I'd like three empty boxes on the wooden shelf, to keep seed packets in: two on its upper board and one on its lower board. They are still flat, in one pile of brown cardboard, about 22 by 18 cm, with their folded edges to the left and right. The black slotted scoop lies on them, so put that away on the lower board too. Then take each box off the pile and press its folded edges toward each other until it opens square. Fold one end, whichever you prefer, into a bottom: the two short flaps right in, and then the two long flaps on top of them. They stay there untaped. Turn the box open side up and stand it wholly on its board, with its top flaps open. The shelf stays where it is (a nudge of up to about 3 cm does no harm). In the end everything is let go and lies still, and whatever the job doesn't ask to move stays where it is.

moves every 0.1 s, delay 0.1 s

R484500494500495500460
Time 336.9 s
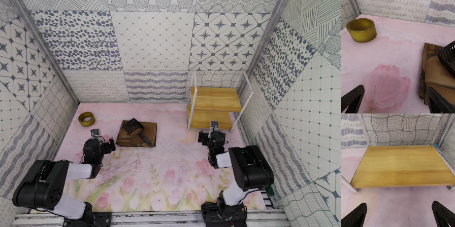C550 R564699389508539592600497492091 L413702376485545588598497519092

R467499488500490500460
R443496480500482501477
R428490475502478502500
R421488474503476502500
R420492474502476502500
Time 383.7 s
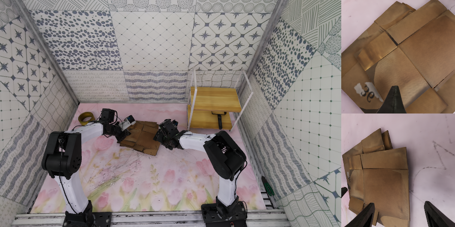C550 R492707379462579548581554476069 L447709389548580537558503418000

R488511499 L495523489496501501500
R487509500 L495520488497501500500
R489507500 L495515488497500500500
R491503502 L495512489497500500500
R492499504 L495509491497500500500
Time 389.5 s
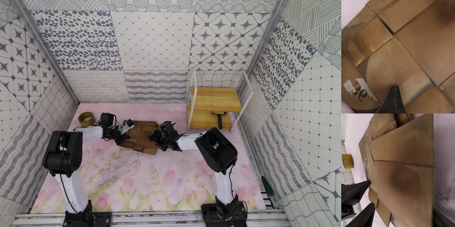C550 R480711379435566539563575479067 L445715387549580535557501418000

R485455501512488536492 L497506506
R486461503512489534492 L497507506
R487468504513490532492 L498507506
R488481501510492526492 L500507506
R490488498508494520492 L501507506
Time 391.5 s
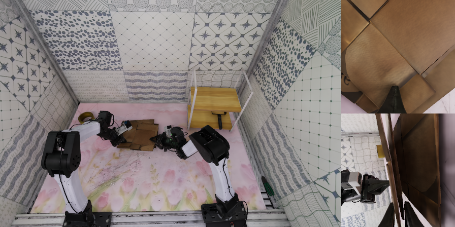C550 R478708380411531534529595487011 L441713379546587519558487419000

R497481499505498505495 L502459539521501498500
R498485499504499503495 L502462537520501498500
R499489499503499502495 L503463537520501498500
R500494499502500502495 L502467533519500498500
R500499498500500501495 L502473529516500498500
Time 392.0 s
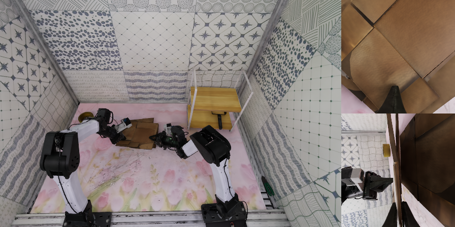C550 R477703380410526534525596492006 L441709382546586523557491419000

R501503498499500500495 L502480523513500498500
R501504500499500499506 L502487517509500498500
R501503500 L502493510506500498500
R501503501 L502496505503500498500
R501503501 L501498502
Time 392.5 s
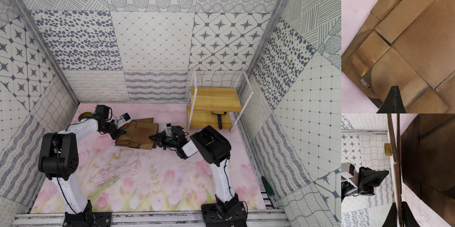C550 R477703380409525534524597493006 L441704388547582532557500418000

R501503501
R501503501
R501503501
R501503501
R501503501 L500501498
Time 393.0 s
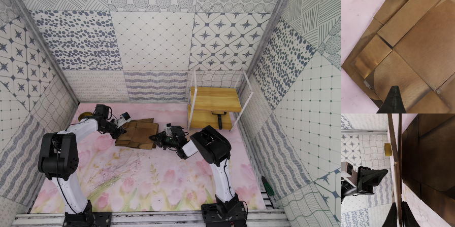C550 R477703379409525534524597493006 L441703389548581534557501418000

R501503501 L500502498
R500502500 L500502498
R500502500 L500502498
L500502498
L500502498
L499502498
R500505501500495500500 L492509492499495500500
R500509502500489500500 L485516486499489500500
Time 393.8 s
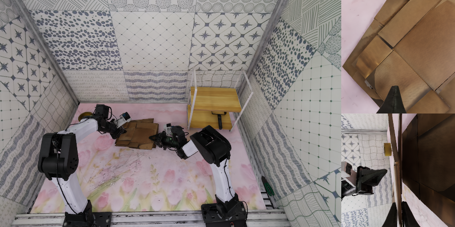C550 R477703379409526534525597493006 L441703389548581534557501418000

R498512501500489500508 L489525489499490501500
R499516501499492499500 L497528499502493501500
R498514497499495499514 L501525509504496502500
R497511496498497499510 L500526509503498502500
R502513495497497496505 L500523507
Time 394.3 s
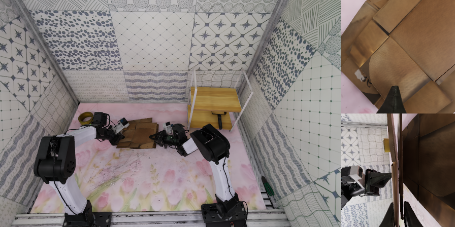C550 R477704381407525527525597496014 L439709384546580538564499423000

R506516495496498493500 L500522503
R509512495496498491500 L500519500498499502500
R510504496497499492500 L500517499498499502500
R508492499499499495500 L500516500498499502500
R506484501 L500517499497499502500
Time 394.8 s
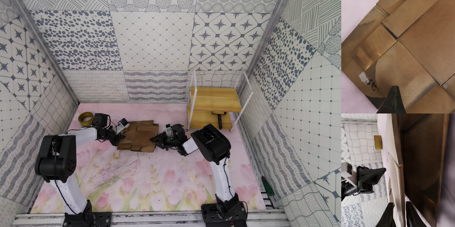C550 R479708379409533524533594493017 L439711385546579540564501424000

R499483502502500504500 L499516499497500503500
R493482503503500508500 L500516499497500503500
R488489503501500509500 L500514499498500502500
R486496502500500507500 L500509500
R486504501499500505495 L500503500
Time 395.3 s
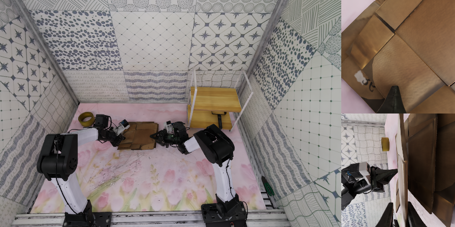C550 R478702380408528526528596496017 L438714385545581539565501424000

R484507500498499503495 L500504499
R488508500499499502494 L500496499
R493507501499500501495 L499488499
R496506501499500501495 L496481501
R496504501499500501495 L493475502
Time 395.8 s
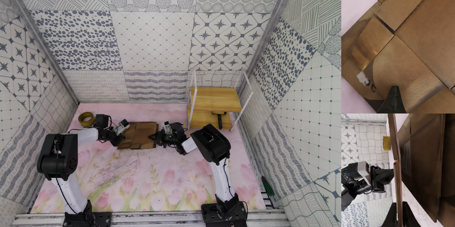C550 R476703380407527525526596496006 L438714386544581539565501424000

R497504501 L491471504
R497503501 L492471503
R497503501 L491471503
R497502500 L492470504
R497502500499500501506 L493468505504501499500
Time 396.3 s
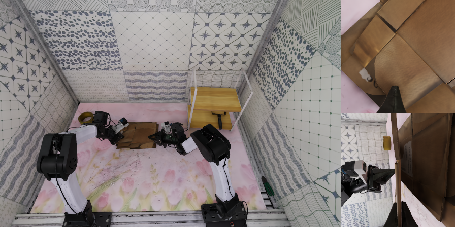C550 R476703380407526525526596496003 L437712385544583535565498424000

R497502500 L493467506505501499500
R497501500 L493466506505501499500
R497501500 L494467506505501499500
R497501500 L496470506505501499500
R497501500 L497473505505501499500
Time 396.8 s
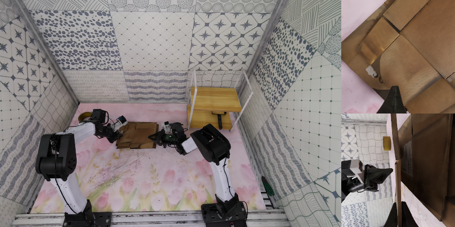C550 R475703380407526525526596495003 L435709386543584534565498424000

R497501501 L497475504505501499500
R498502501 L497475505506501498500
R499503501 L497474505506500498500
R500502500 L498477506506500498500
L500484504504501499500
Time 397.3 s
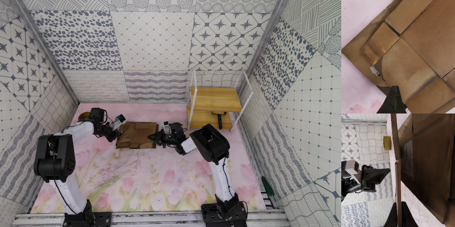C550 R475703380407526525525597495003 L434705386543583536565500424000

L502495501
L501502498
L501504498
L501504499
L500503499
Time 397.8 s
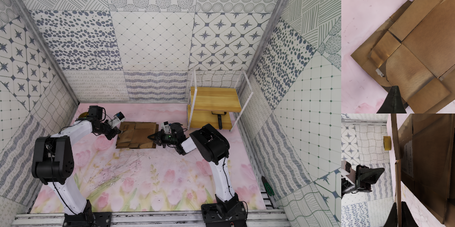C550 R475703380407526525525597495003 L434701387544581538564501423000

L500503499
L500503499
L500503499
L500503499
L500503499
L500503499
R510500493495502494500 L501495488503503494528
R520501487491503487500 L503486476508506489528
R537483474487505480500 L499476454512508483516
R551467464484507475500 L497461444518509480500
R563460457483509471500 L499454441520509478500
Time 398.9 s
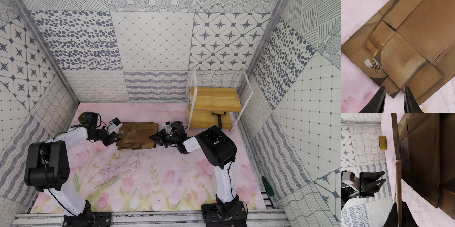C550 R479698377410536525534593489003 L433701376554575538562496422028

R570464455483510468500 L502455441520508477500
R576479452481512464500 L516462449520508479500
R578486450479513462500 L527468455519507482500
R579487450480514460500 L545470471517507483500
R581484450481515460500 L556469484515506482500
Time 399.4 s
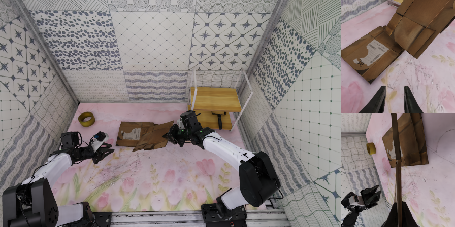C550 R500676364430564530558577473003 L435688353571551549557499418028

R579488453482515460500 L561472495513504484500
R576493455483515461500 L557476502511501486500
R571501458483515462500 L556476507511499487500
R568503461484515463500 L556476510511497487500
R561504465485514466500 L559476509510497486500
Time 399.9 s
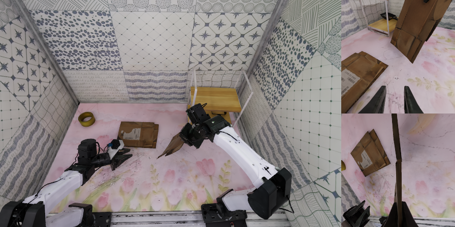C550 R522667354466590529576544452003 L461683346584532543545501411028

R555506470486514468500 L561477509509497486500
R549510475487513471500 L563480507509498486500
R544510477488511474500 L565482504508499486500
R537508481490509479500 L554485504507499489500
R530506484492507483500 L545483505506499491500
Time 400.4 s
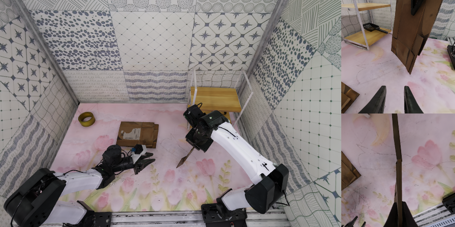C550 R535669348498598520578514439003 L489685340591523533535498406028

R523503487494505488500 L525478510507497492500
R518501488495504491500 L511480512505495493500
R516499489496503492500 L503484511504495494500
R515499489496502493500 L502487509503496495500
R514499490496502493500 L502489508503496496500
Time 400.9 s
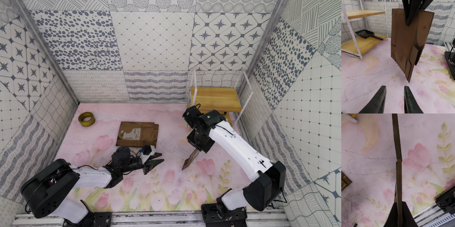C550 R538671347506598517576507435003 L497683340593518533533500406028

R513499490496502494500 L502491508502496497500
R512499490497502495500 L502492506502497497500
R509500492497501496500 L502494504502498498500
R506500495498501497500 L501497502
R503500497
